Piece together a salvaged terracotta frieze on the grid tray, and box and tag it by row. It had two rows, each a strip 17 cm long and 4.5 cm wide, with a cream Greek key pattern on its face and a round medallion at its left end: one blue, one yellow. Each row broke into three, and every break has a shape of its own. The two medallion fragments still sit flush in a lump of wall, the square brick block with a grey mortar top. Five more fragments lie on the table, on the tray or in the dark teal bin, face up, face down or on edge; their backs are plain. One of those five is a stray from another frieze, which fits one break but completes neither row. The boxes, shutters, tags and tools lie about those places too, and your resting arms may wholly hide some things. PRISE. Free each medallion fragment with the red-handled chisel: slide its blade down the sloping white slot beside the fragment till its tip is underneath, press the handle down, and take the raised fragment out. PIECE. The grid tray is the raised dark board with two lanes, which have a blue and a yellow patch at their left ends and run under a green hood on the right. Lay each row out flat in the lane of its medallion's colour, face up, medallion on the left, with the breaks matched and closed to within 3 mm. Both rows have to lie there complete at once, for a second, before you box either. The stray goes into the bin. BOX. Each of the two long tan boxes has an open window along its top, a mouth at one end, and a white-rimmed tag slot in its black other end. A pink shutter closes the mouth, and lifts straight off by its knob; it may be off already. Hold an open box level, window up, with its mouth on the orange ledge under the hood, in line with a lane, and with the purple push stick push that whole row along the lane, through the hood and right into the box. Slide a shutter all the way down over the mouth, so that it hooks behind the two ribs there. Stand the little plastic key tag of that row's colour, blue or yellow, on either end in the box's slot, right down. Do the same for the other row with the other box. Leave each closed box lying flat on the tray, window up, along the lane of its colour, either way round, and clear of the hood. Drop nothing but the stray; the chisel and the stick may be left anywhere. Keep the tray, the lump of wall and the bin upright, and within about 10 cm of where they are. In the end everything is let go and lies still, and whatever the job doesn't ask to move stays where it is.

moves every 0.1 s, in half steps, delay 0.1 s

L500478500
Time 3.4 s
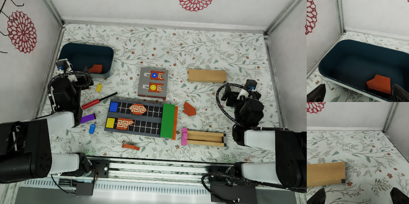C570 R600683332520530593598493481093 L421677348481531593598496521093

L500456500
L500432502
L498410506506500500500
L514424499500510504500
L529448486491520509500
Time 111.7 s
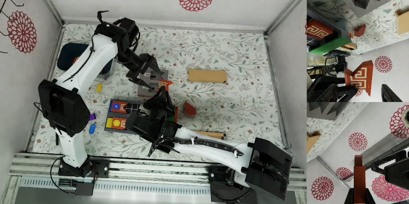C570 R515656317523519595430435530013 L508657324570564470554480582063

hold
hold
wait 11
L508508495
L514512493
L518514493
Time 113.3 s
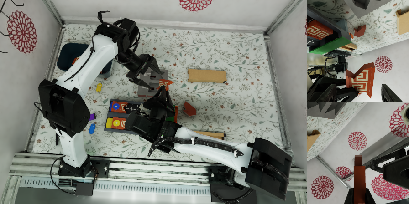C570 R515656317523519596430435530013 L508658323570564469554480582063

L514504499
L512500503
L512500503
L514502499
L516502497
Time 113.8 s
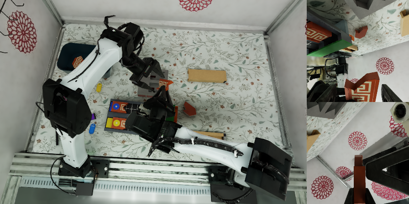C570 R515656317523519596430435530013 L511661322569565468555481581063

L512498499504496498500
L506492502504496498500
L502486504506496498500
L502480504506496496500
L500478504506498496500
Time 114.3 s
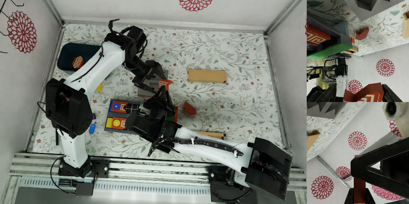C570 R515656317523519596430435530013 L513664322569565468554482582063

L500478502506498498500
L500476500506498496500
L500476502506498496467
L500482500504500498467
L500492500502500500482
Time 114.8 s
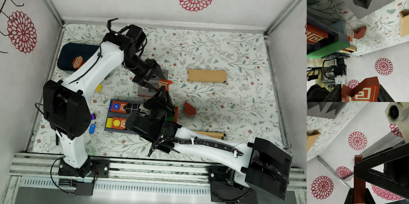C570 R515656317523518596430435529013 L513662322570565471553480582046

L500496498500500498485
L500494498500500498485
L500496498500500500485
L500496498
L500496498
L500496498
L500496498
L500496498
L500496498
L500496498
L500496498
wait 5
R502502500498500498520
R502502500498500498520
R502502500498500498517
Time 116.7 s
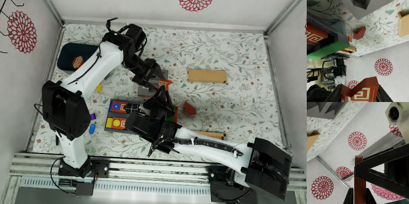C570 R516657317523520595429437530031 L513660322571565472553478582046

R498494500 L502508502
R498494500 L502512502
R498494500 L502512502
R498494500 L502512502
R493490478 L502512502
R485486455 L502512502
R486484439 L502512502
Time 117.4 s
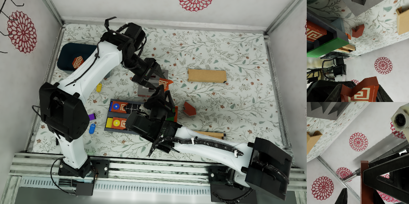C570 R515657316523521595430436531032 L513660321571565472553478582046

R487484429 L500514506
R522502440506504498500 L493508510
R553520452508506497500 L485498513
R570534465510506497500 L476490508508510499490
R570530471510504499500 L468484502514522497490
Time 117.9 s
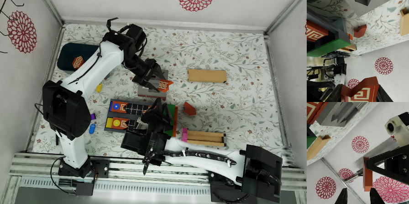C570 R517664304523524594428439533032 L512661322570564469554480582046

R575504485507512514500 L468492494520534497490
R578486495502518528500 L473504484522540497490
R562478500500518528500 L479508479518534497490
R576490501492522529506 L482512475522534495490
R584502499484524529506 L486512477528536492490
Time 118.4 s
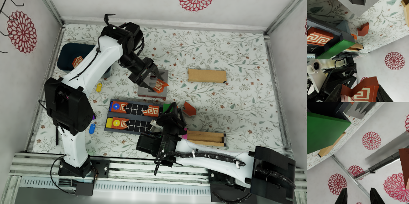C570 R529666303529528592437433540034 L509660320567564463567470568046

R570506495485520523500 L489510481524530494490
R574510495482522525500 L484514477526534494490
R576516495480524529500 L482516475530538494490
R588526496474528534508 L480520471534542496490
R586528496474530536508 L480520469538546496490
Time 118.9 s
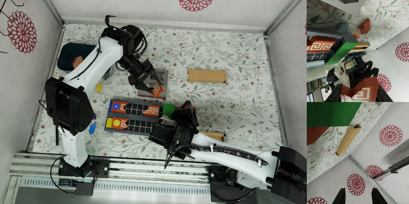C570 R545668304538544581457431558041 L508662318565565460575456549046

R572530495472528538507 L480518467540548497490
R562536494472528536500 L478514467540550497490
R552538495472528538506 L476512467542550497490
R542538495472526538500 L474508468542550497490
R532538496473526540506 L472508468542552499490
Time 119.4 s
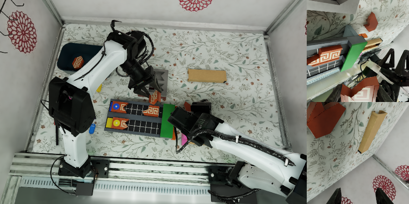C570 R559673304543563565483435574050 L507667314558569456581446523046

R522536497475526540500 L472504470542552499490
R510536495475526542505 L472504468542554501490
R500532498475528542500 L470506466540554503490
R486530503475528542505 L470506466538554506490
R476528508475528542500 L468506468537554508490
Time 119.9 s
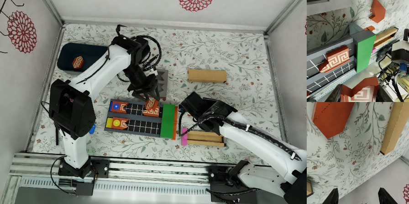C570 R565681304539582541515450585058 L505670308546576454581443485046

R468530506475528544506 L466508470537556508490
R464530504475530544500 L464508470535556508490
R456530505475530542500 L464508470535556508490
R450532505475530542500 L464506472535556508490
R448532505477528540500 L464506472535556508490
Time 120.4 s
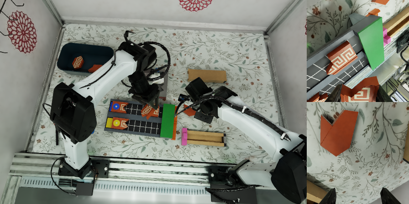C570 R562687306526594523539468586064 L503674303532583454573448456046

R448530503478528537500 L466506476533558510490
R450526503482524533500 L467506478531558510490
R452522505484522531500 L467508480529560510490
R456520507488520529500 L463508478529558508490
R460520509490518525500 L463506478530558506490
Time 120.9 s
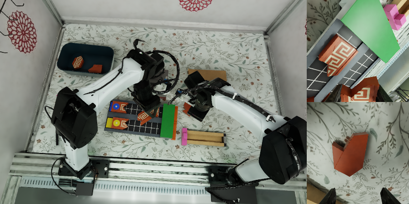C570 R555695307512599505558489581064 L501678297514589457553457427046

R465518510493514522500 L465504482534558502490
R467516512497510518500 L471504488538558498490
R473506514499506516500 L473506492538556496490
R477500514503504512500 L476506496538556496490
R481496511503502510500 L478508497540556495490
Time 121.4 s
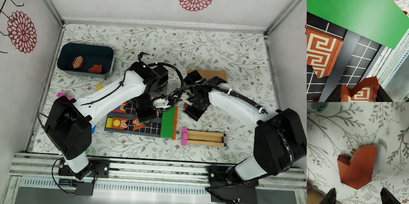C570 R553699307506600499563497577064 L497680290504594465529466411046

R483494511505500510500 L482508499540554493490
R485494511503500508500 L484504507532542496490
R485494511503500508500 L487502513530536496490
R489494509502500506500 L489504515528532496490
R492498507 L484506507528532498490
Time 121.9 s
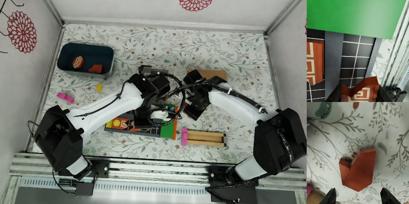C570 R551698308503600500564498577064 L495683287500597477503477403046

R496500502 L489500509524524498490
L491500513524522498490
L491502515522518499490
L489504513522518499490
L491498513518514499490
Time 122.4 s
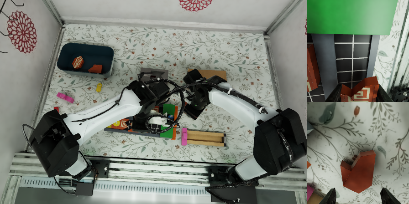C570 R550698308502600500564499577064 L495686286499598482491482402046

L491494517518510499490
L493490518516508499490
L491490517516506501490
L491490515514506501490
L491490515514506501490
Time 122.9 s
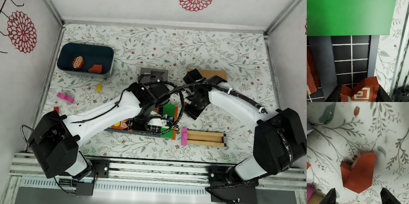C570 R550698308502600500564499577064 L495686286499599484489484402046

L491492511512504501490
L493496509508504501490
L496500504
hold
hold
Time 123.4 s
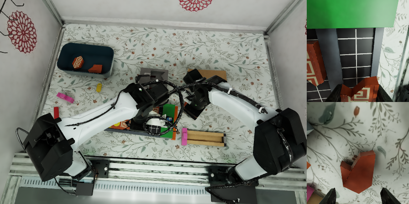C570 R550698308502600500564499577064 L494684288499599490486490401046

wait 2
R498510498 L502510498
R496522498500498500500 L504520496
R496532496 L504528496498498498490
R498538494 L506530496
R501532490 L508522499
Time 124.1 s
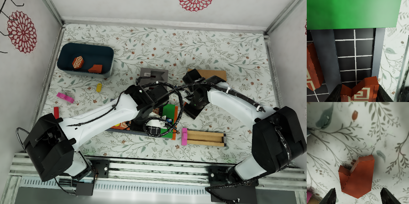C570 R550700309501600501564498577064 L493687287499599490486490402046

R501522488 L508514499
R501514490 L508508499
R503512488 L504508498
R503512486 L498508500
R505512486 L492508505496496500490
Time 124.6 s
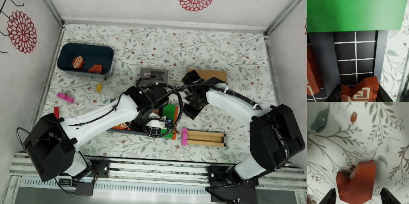C570 R550702310501600502564498577064 L494688287500600491485491401046

R503508488496498498483 L488508507496496500490
R501504492498498500483 L486508507
R498502496498498500473 L488506507
R498502496498498500483 L492504505
R498500498498498500485 L492504501508500497490
